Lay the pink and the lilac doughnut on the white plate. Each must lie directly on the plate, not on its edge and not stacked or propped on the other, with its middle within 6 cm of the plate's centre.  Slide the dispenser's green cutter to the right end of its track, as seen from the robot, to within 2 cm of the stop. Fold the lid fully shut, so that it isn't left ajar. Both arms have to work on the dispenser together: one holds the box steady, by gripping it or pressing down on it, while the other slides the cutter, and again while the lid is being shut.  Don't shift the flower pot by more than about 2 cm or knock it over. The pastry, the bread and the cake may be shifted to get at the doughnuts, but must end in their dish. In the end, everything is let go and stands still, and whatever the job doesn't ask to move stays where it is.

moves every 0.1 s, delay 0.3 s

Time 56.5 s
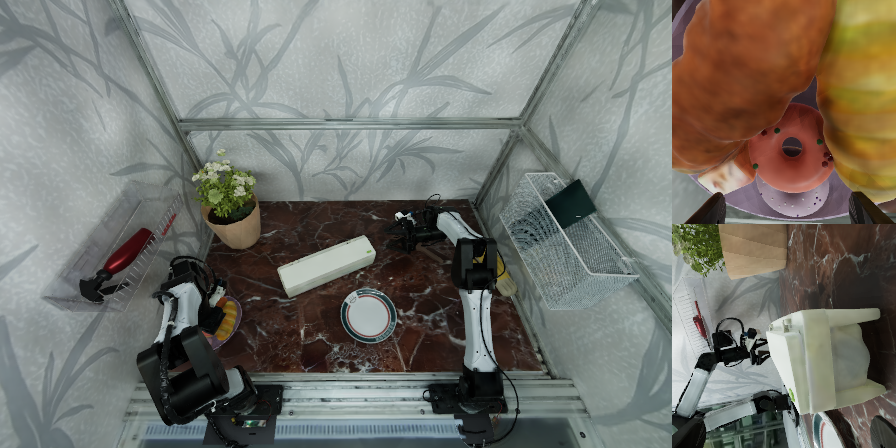C551 R541699394402519495519598496092 L397711323480598496594518472069

L499518501
L500515499
L501514498
L501514498
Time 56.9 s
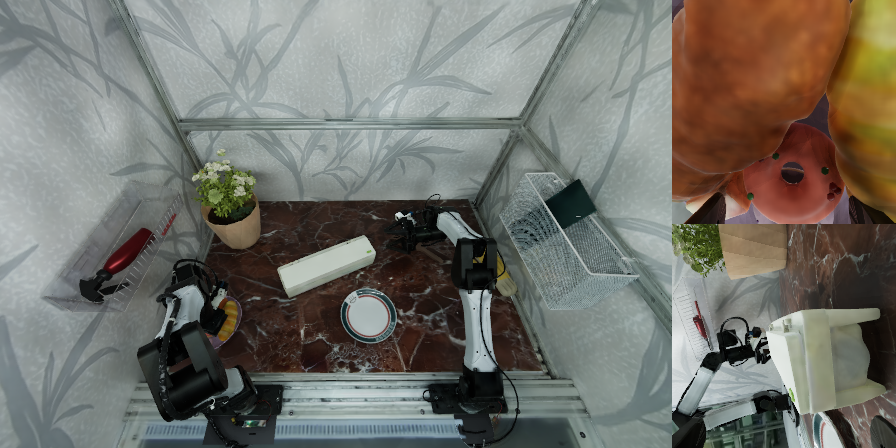C551 R541699394402519495519598496092 L397715324479598497594519472069

L502516497
L502518496
L503518495
L503516495
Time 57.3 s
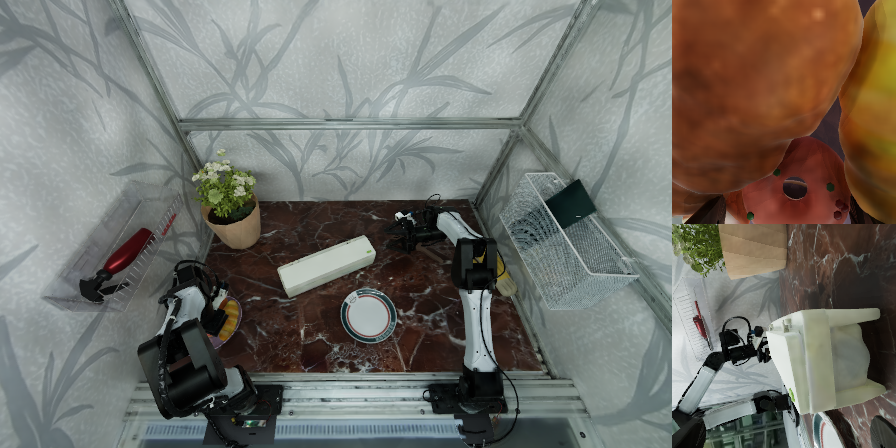C551 R541699394402519495519598496092 L396717325478598498594520472069

L504514494
L505513493
L505513493
L505513493
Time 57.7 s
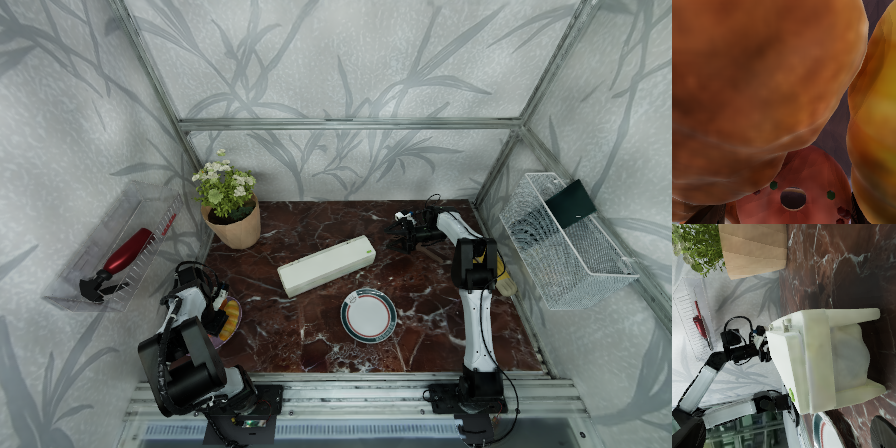C551 R541699394402519495519598496092 L396719325478597499594521472069

L505513493
L505513493
L505513493
L505513493497500499500
L505513493497500499500
L505513493497500499500
L505513493497500498500
L505513493
L506513493497500498495
L506513493497500498495
L506513493497500498492
L506513494498500498492
L507513493498500498492
L508513493498501497492
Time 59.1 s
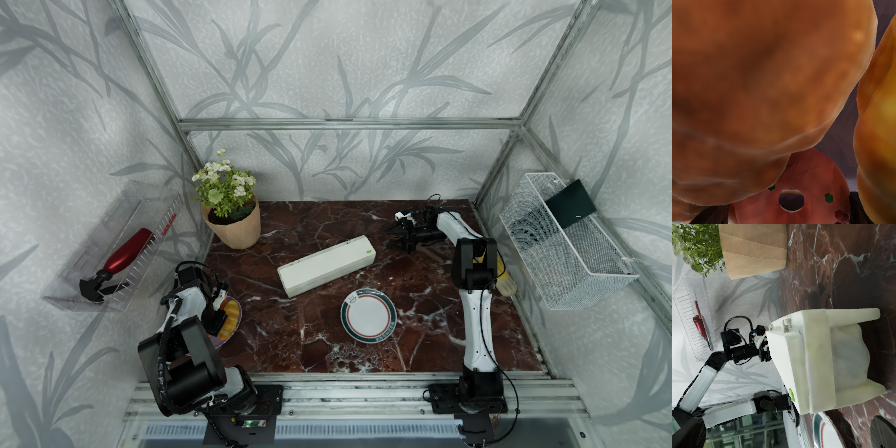C551 R541699394402519495519598496092 L395719325477597499594522472065

L509513493497501496492
L510513492497501496492
L508509494497500497492
L508507494498500497495
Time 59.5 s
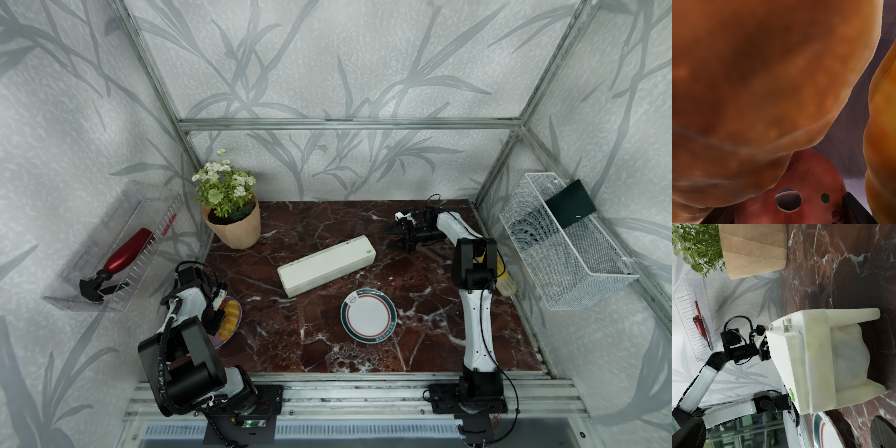C551 R541699394402519495519598496092 L394719325475597499593524473056

L507507493498500497495
L507507493498500497506
L508507494498500497500
L508497492498501497500
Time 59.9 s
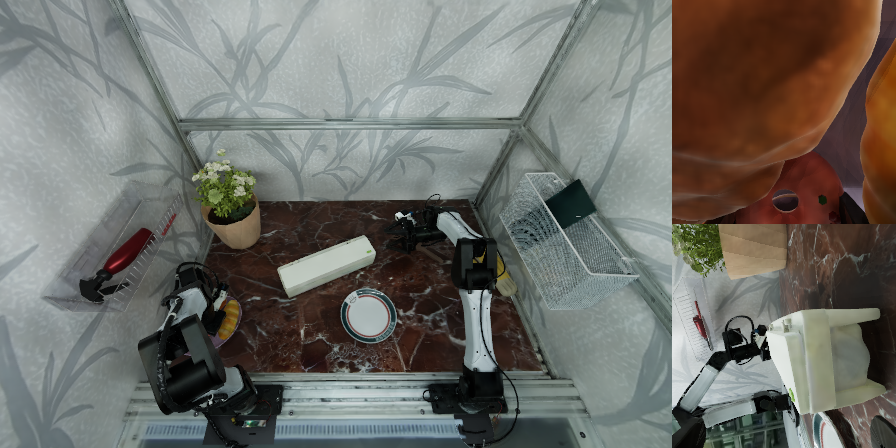C551 R541699394402519495519598496092 L395720325476597499593523473053

L507487490498501497500
L507470489498500497500
L506453489498500497500
L515443496500502498500
L526441501502505498500
L540460499502506496500
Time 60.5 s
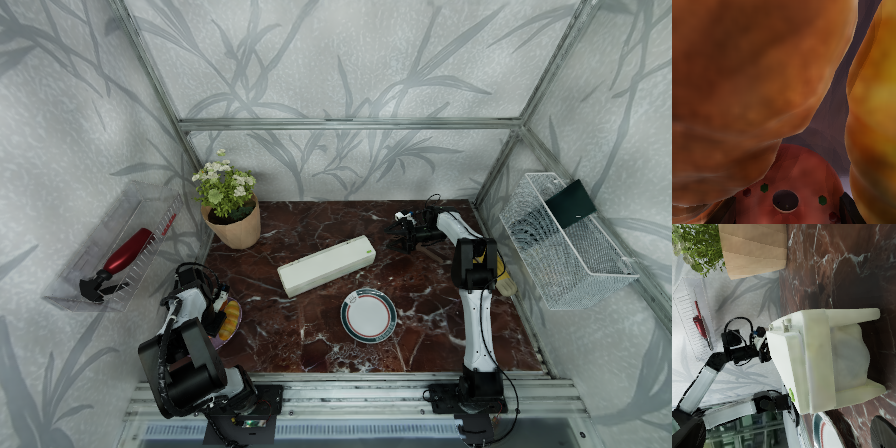C551 R541699394402519495519598496092 L397717323479598497594520472053

L548476499502507494500
L549488499502505493500
L534491499502502495500
L533492501504502496500
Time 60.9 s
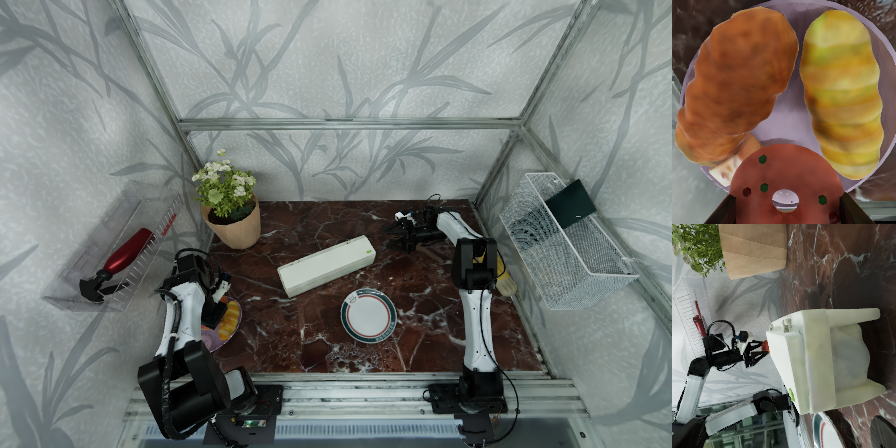C551 R541699394402519495519598496092 L404703325481598501592518466053

L536493502505502496500
L543492504506504495500
L532494502504502496500
L531494502504501496500
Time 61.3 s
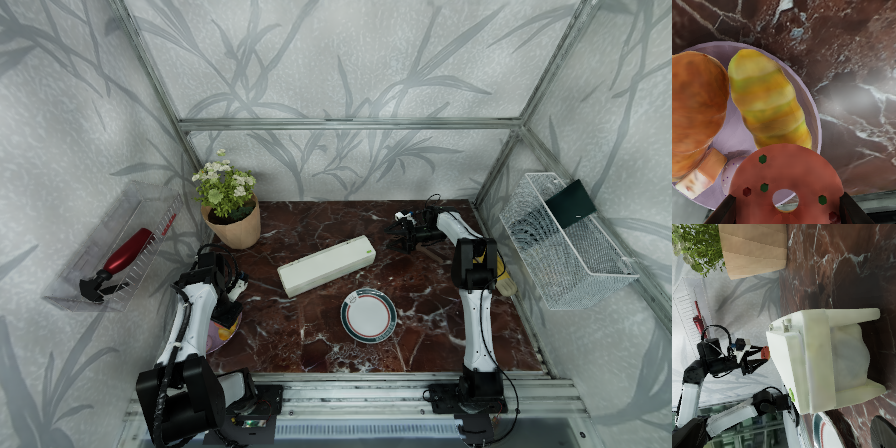C551 R541699394402519495519598496092 L416702326487599503591513460053

L535495503504502496500
L543494505505504495500
L532494503505502496500
L530494505506501495500
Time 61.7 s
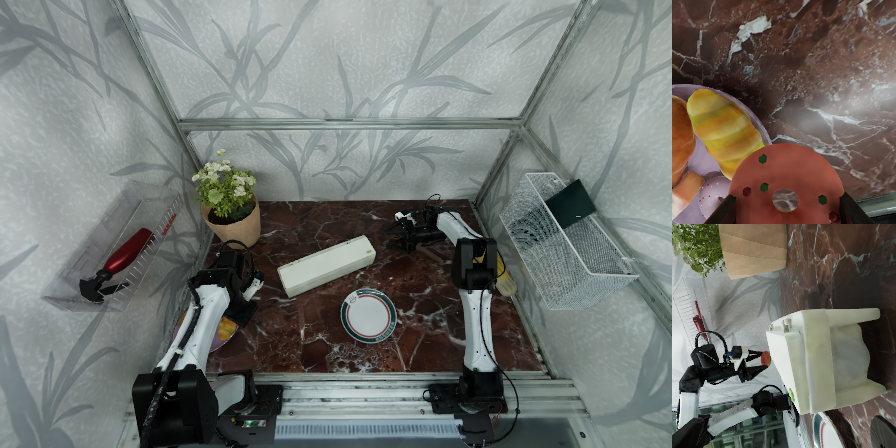C551 R541699394402519495519598496092 L427701328492599506589510455053

L534494508507501495500
L542494510508503494500
L533494509507502495500
L532495511507501495500
